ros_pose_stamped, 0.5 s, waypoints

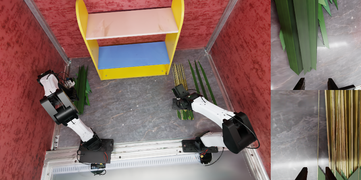R 245 -198 51, 33 -1 -94, -1 -100 0, 22. L 256 454 101, -1 -28 -96, 10 -96 28, 30. Camera -150 47 968, 48 3 -88, 1 -100 -2
right_pose: {position: {x: 0.2453, y: -0.1975, z: 0.0512}, orientation: {x: 0.986, y: -0.005, z: 0.166, w: 0.003}}
right_gripper: {position: 0.0218}
left_pose: {position: {x: 0.2560, y: 0.4541, z: 0.1010}, orientation: {x: 0.989, y: 0.048, z: -0.014, w: 0.142}}
left_gripper: {position: 0.0297}

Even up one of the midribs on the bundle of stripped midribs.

right_pose: {position: {x: 0.2441, y: -0.1992, z: 0.0121}, orientation: {x: 0.987, y: -0.010, z: 0.162, w: 0.004}}
left_pose: {position: {x: 0.2561, y: 0.4541, z: 0.1011}, orientation: {x: 0.989, y: 0.047, z: -0.014, w: 0.142}}
left_gripper: {position: 0.0300}
